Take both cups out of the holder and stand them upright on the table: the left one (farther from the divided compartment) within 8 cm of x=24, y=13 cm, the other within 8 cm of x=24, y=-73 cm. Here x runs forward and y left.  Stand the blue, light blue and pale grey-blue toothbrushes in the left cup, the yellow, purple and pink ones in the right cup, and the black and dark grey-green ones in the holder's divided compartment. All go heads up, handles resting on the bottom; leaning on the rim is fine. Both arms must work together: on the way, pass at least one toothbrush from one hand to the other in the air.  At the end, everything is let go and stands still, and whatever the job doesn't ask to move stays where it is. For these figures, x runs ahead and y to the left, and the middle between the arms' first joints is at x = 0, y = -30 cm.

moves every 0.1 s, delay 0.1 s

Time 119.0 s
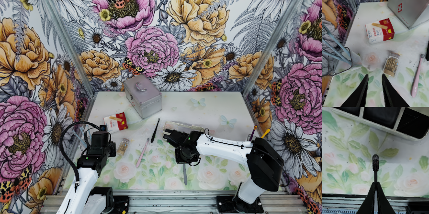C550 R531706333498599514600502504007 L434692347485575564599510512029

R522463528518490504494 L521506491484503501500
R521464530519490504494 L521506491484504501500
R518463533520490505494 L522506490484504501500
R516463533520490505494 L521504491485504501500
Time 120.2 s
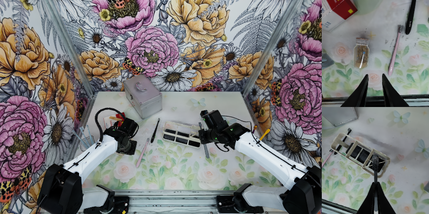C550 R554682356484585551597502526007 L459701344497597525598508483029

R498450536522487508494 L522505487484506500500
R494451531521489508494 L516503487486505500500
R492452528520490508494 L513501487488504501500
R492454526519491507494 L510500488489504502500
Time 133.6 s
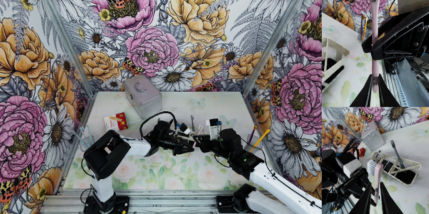C550 R542675349441545567579549536014 L540687339596525484500446416013

R500497501501500501494 L499504499
R500497501501500501494 L499503499
R499497500501500501494 L499504499
R499497500 L499504499
R499497500 L500504499
R500497501 L500504499
R500498500 L500504499
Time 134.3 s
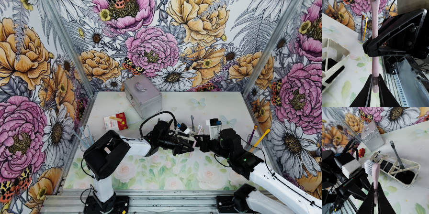C550 R542675349441545567579549536007 L540687339596525485500447415013

R500498501 L499503499
R500498500 L499503499
R500498500 L499503499
R500498500 L500504499
R500498500 L499504500
R500498500 L499503500
L499503500
R500498501 L500503499
R500498500 L500503499
R500498500 L500503499
R500498500 L499503500
R500498501 L499503500
R500498501 L500503500
R500498501 L500503499
R500498501 L500503499
R500498501 L500503500
R500498501 L499503500
R500498501 L500502500
R500498500 L500502500
R499498500 L500502500500500501521
R499498500 L500502500500500501521
L500502500500500501517
R501507499497500498494 L502494503503501498500
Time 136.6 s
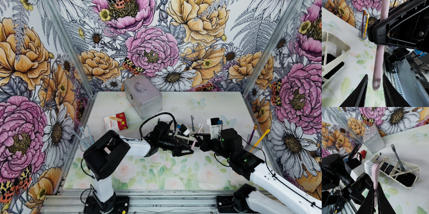C550 R542672350440541569578550538007 L539690338595528484503443418032

R501511498495500497494 L504489504505501496500
R501512498495499497494 L504489504505501496500
R501511497495499497494 L499487504504501496500
R501508497496499497494 L494486505504500496500
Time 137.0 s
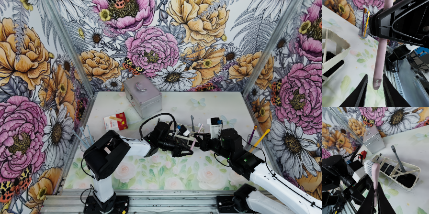C550 R542672350441541569578550537007 L539691338594529484503444417032

R503503495498499498494 L481484508503500497500
R505498494 L468481510502499498500
R516493493500503498494 L461481513499498503489
R526489493500506496494 L461485514497497507489
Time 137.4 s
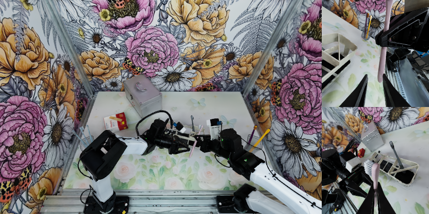C550 R543674349442545568580549535007 L534688342595528488505446416030

R536488498500511493494 L468492516494496512493
R542492502499514490494 L474495519492494516500
R536500503497513490494 L481496513493495514500
R539503505496514489494 L480499514492493515500
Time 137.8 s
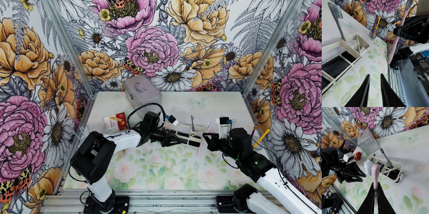C550 R553668349451546574585545528007 L525686350592538492516444419023

R542502506497515488494 L477501516491492517500
R539500506498514489494 L479499517493492515500
R540498506499515489494 L479501520493491516500
R542497506498516488494 L477508519490490518500
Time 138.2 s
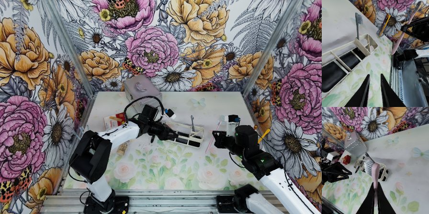C550 R564668351467552579592537513007 L520683356587549497530444423023

R539497506499514489494 L479510517490491517500
R540496506499515489494 L477508519490490517500
R543496506499516488494 L476507519490490518500
R538497506498514489494 L478506517491491516500
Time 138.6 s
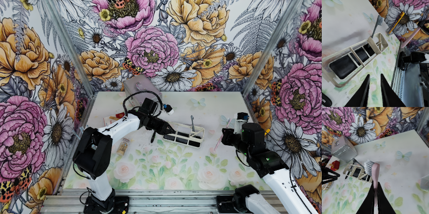C550 R576665353485554583596528499007 L516685364578562501545444430023

R540496507498515489494 L477506518491490517500
R542496507498516488494 L475507518490490518500
R538496506499515489494 L477506516490491517500
R540494506499515489494 L475507516490490517500
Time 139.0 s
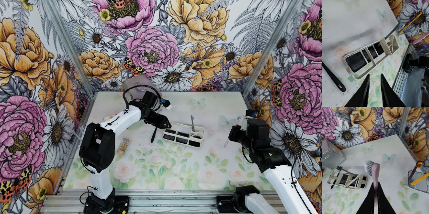C550 R588664356504556582597518483007 L512685372568573504558449437023

R543493507499516488494 L474508515489489519500
R540493506499515489494 L476508513490490517500
R540492506500515489494 L475512514489488518500
R542490507501516488494 L472518514487486520500
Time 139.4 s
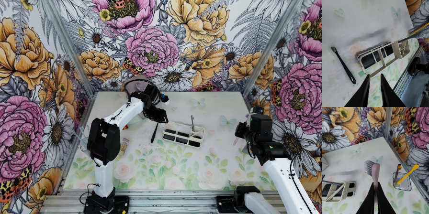C550 R600664358522558578594507468007 L507686379556583505570456444023

R533490506502513491494 L472525516486484523500
R520490505503508494494 L471530515486484524500
R509491503504504496494 L475524505488487519500
R506491503503502497494 L476521502489488517500
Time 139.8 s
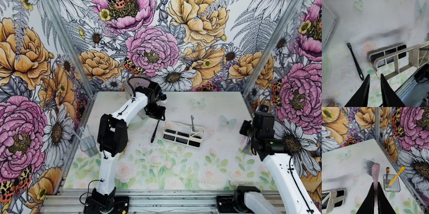C550 R608663359534558574591500458007 L503693387539592504583466456023

R505492503503502498494 L478516502491489516500
R505493503503502499494 L480515506492489515500
R504495502503502499494 L482514503492490513500
R503497501 L483513499492491512500
